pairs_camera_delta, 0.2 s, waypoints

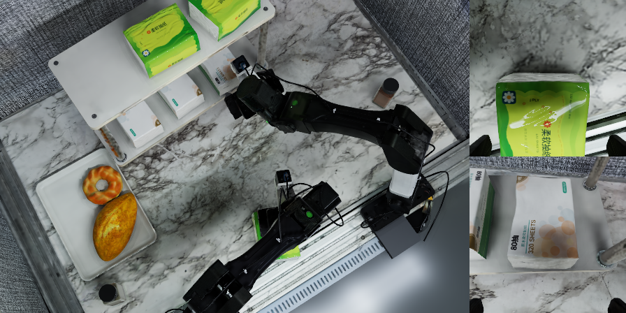R 24 -178 1404, -39 -44 81, 83 -55 10, 90. L 116 153 1361, -14 6 99, 98 -14 15, 89. Camera 1465, 0 -29 -96

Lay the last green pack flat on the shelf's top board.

R: position x=-1 y=+0 z=+1 rotation rx=+0.2 ry=-0.4 rz=-0.3 grip=+1 | L: position x=+2 y=+19 z=+1 rotation rx=-4.2 ry=-2.1 rz=+0.3 grip=+1
